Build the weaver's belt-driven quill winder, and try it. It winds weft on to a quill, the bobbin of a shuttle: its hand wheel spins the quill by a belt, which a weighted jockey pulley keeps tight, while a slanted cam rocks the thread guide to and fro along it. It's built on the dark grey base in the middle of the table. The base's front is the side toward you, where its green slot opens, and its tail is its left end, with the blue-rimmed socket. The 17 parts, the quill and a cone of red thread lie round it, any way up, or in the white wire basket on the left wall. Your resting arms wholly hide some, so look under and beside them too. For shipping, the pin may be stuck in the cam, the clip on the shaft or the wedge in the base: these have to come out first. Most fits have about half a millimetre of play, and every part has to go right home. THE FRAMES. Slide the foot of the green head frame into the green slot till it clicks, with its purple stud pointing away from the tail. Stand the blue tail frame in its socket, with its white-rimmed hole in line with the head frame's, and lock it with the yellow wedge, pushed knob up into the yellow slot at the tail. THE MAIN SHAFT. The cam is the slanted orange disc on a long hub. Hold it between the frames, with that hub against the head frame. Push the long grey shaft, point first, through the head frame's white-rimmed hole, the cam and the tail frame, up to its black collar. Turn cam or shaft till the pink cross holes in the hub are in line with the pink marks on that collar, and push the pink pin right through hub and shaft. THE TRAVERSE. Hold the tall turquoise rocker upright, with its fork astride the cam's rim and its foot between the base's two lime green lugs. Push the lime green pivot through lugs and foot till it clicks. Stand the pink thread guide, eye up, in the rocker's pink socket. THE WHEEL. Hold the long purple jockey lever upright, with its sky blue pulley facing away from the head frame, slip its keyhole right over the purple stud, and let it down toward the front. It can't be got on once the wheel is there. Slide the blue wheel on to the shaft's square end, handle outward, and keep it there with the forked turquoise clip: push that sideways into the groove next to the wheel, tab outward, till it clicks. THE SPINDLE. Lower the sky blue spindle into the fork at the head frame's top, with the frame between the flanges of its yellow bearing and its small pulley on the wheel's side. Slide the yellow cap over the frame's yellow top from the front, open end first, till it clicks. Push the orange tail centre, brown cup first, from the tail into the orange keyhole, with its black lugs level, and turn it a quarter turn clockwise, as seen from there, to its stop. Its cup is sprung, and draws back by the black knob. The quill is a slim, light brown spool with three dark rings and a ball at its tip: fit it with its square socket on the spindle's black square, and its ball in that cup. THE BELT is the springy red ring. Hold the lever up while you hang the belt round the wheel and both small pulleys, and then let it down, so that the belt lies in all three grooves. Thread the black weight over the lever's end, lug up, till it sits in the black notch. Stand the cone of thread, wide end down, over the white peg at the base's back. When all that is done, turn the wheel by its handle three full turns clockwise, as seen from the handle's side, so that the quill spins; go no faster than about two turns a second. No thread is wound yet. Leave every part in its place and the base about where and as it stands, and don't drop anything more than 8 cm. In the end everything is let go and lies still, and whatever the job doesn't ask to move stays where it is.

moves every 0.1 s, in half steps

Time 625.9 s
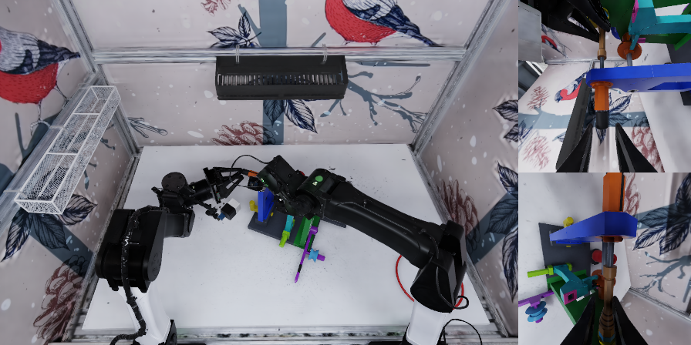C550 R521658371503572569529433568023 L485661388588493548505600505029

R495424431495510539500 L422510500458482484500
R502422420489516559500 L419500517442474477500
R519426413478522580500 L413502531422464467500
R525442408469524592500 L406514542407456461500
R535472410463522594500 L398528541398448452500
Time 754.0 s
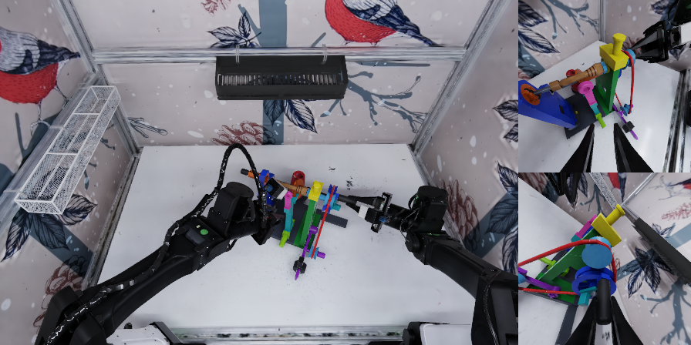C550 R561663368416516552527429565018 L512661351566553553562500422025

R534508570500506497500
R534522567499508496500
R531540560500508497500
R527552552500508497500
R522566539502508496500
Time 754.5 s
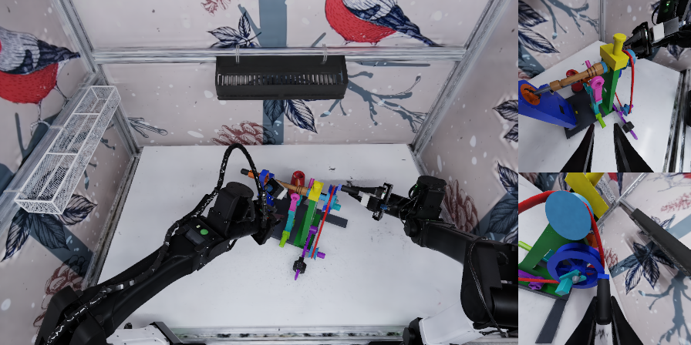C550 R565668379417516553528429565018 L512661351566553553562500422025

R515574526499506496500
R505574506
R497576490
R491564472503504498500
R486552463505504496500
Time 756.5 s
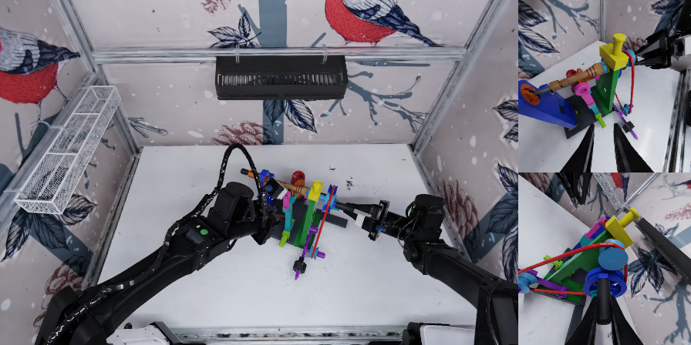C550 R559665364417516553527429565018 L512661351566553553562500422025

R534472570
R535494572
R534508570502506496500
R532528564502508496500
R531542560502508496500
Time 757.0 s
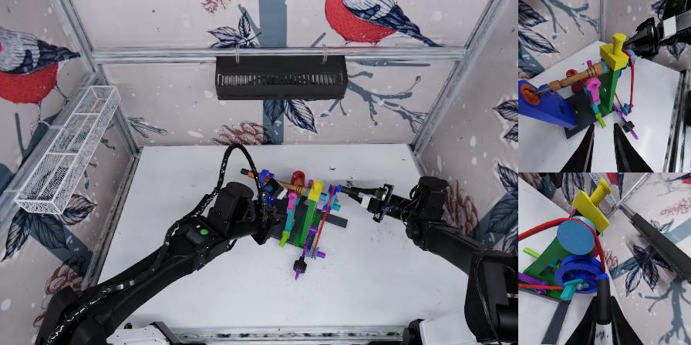C550 R564664376416516552527429565018 L512661351566553553562500422025

R526558550500508497500
R520568540499506496500
R510576520499506496500
R502576503
R495568484505504496500
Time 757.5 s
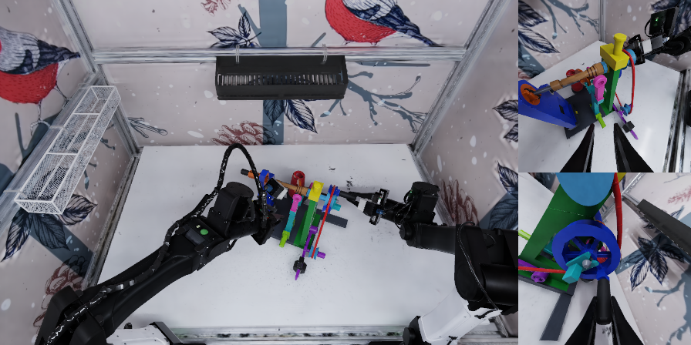C550 R566677379417517553528430566018 L512661351566553553562500422025

R490562470505504496500
R484546459505504496500
R483530455505506496500
R483510455503506498500
R483498452502508499500
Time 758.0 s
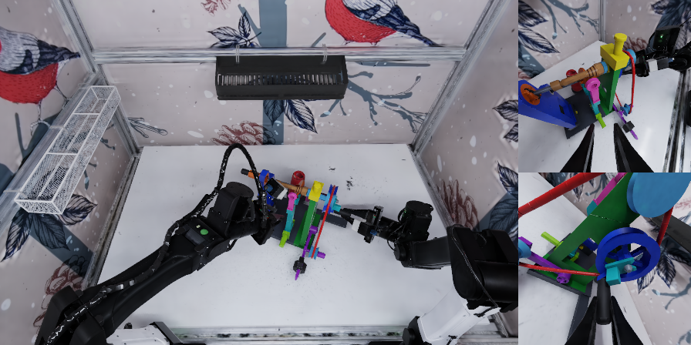C550 R561684369416516552526428565018 L512661351566553553562500422025

R486488458499508498500
R486480463497506500500
R492474473497506500500
R493468478496506501500
R497468487494506499500
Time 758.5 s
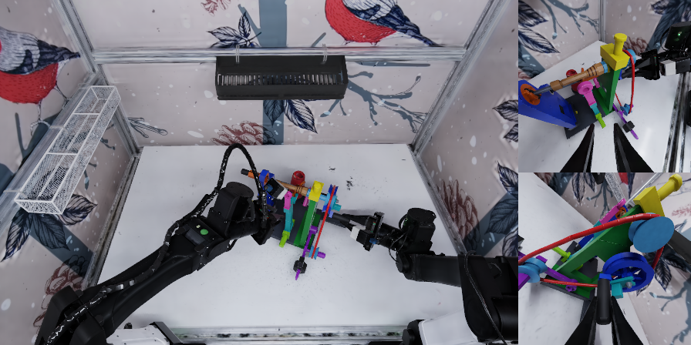C550 R558678362417516553526427563018 L512661351566553553562500422025

R500468493494506499500
R502482499494506499500
R502492503494504499500
R504496505
R504496505
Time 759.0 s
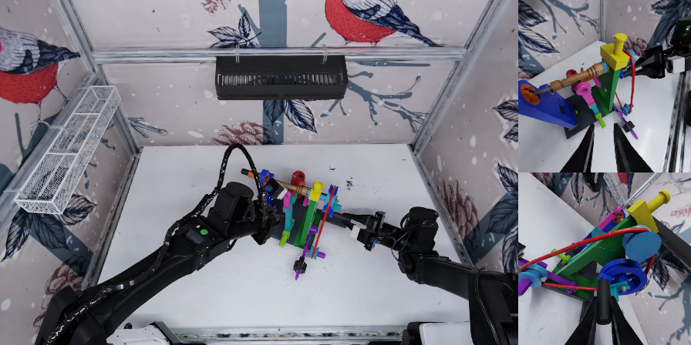C550 R558676361417517554527428564018 L512661351566553553562500422025

R504496505
R504494505
R504494505
R504494505
R504496505
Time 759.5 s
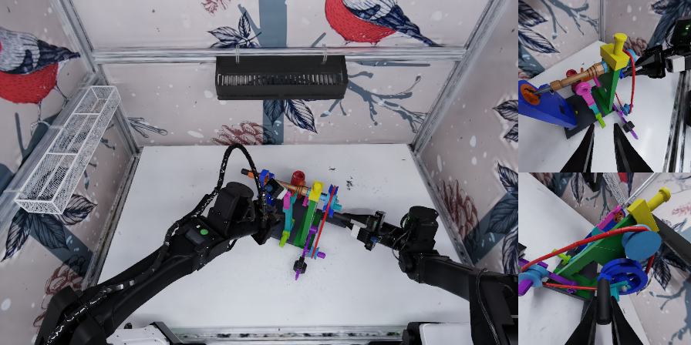C550 R558676361417518553527429565018 L512661351566553553562500422025

R502496503
R502496503
R501496504
R501496504
R502496503503502500518
R502496503503502500518
R502496503503502500511
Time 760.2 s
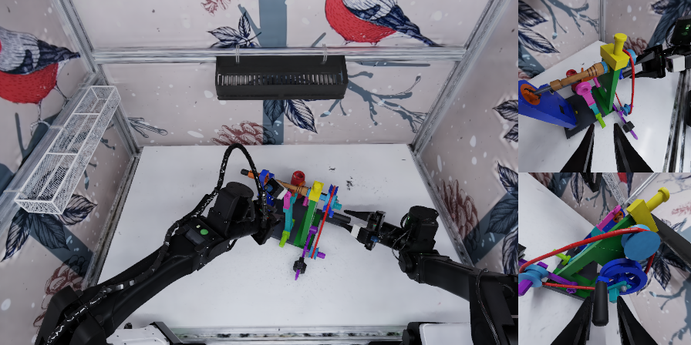C550 R558675361417518554527429565035 L512661351566553553562500422025

R502496503
hold
hold
hold
hold
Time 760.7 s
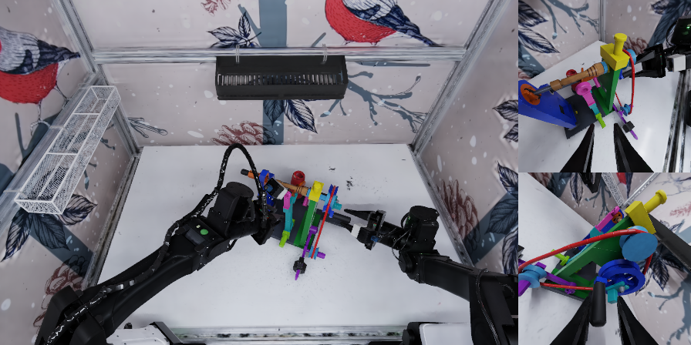C550 R558675361418517554527429564035 L512661351566553553562500422025

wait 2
R515502496 L481500512497492502500
R531504491 L463502521492484506500
R549504482499502498500 L428504535483470511500
R559508475498502497500 L405502540475460514500
R575508483489518499500 L372496540468448517500
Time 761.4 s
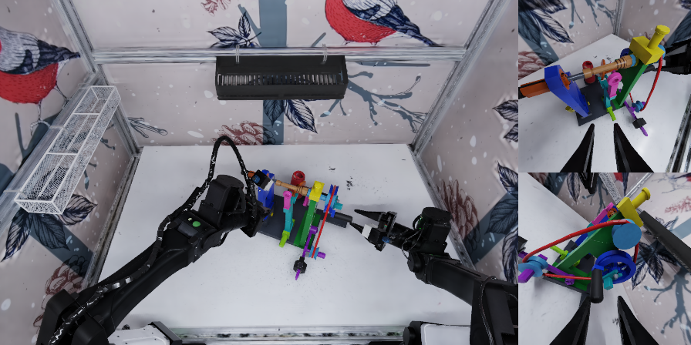C550 R567673360420517558531428563036 L501661358555560558574498433025

R587508491480530497500 L352500531460442520500
R579510507455542507500 L335508508454436523500
R574510524435550514500 L327512489449434522500
R562508535416560522500 L331514464447436520500
R552512535404564529500 L337510446447438520500
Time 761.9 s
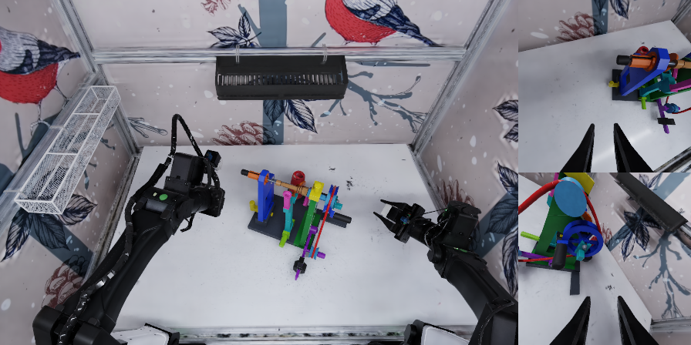C550 R583668366440529575552444564036 L469659363522577560596496471025

R546516520396570532500 L363506434452446517500
R538518506392574533500 L384504428455452514500
R536522485389580530500 L415504432463462511500
R536524465390584527500 L432504438469470509500
R538522441396588519500 L462504454476482505500
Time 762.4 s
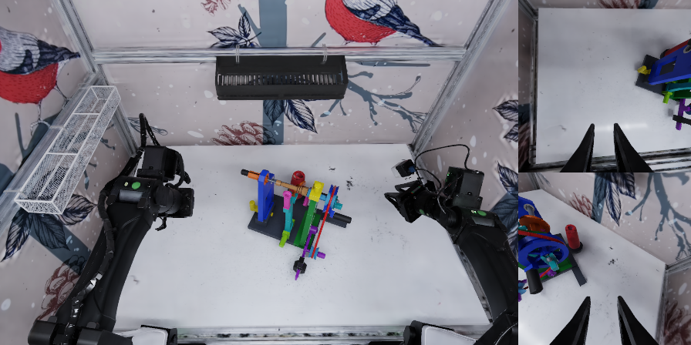C550 R591660371466559573585487550036 L450658354501589546600499499025

R542516423401588513500 L478502469484490505500
R540512411414582506500 L491500479490496503500
R541510408423576498500 L495498484492498503500
R534516413436560496500 L496496488494498502500
R529516422448548495500 L496496488
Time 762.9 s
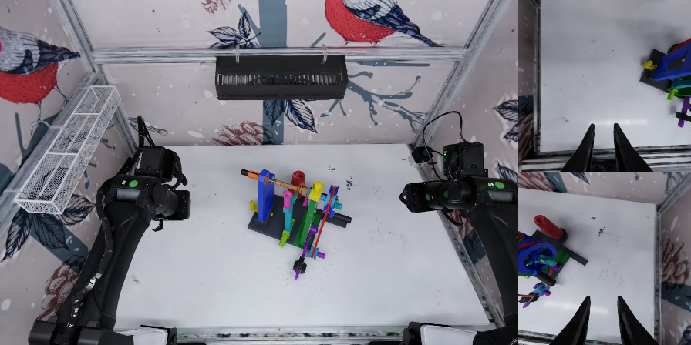C550 R597654360493583555599502510036 L448658352499591542600500501025

R521522441461532495500 L497496492
R510522460472518496500 L498498494
R503522475480508497500
R499520483484502499500
R497516490487500500500
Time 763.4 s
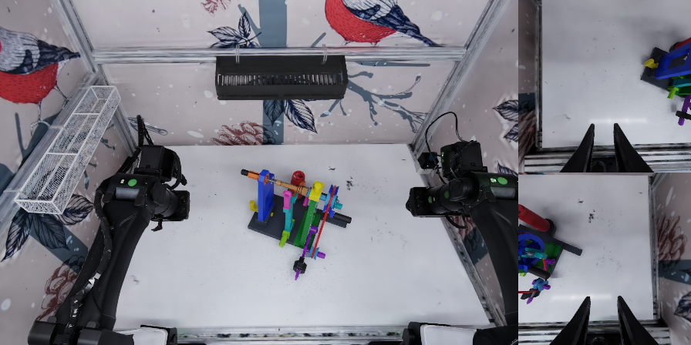C550 R599655355500589545600501499036 L448658351498591541600501502025

R495512494492498499500
R498506497
hold
hold
hold
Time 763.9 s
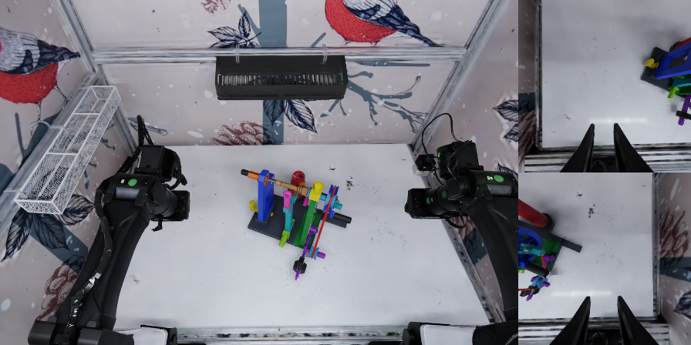C550 R598656354500591542600501499036 L448658351498591541600501502025

hold
hold
hold
hold
hold
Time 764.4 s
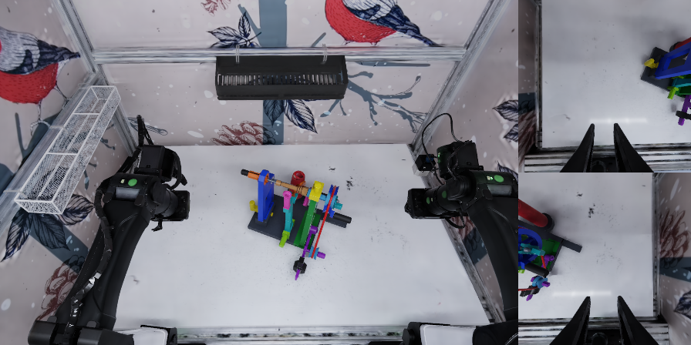C550 R598656354500591542600501499036 L448658351498591541600501502025

hold
hold
hold
hold
hold
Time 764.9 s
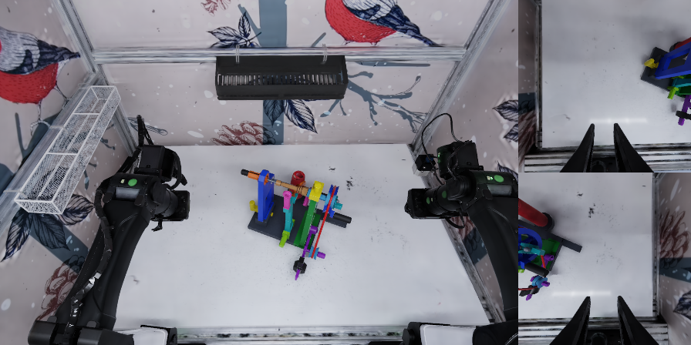C550 R598656354500591542600501499036 L448658351498591541600501502025

done
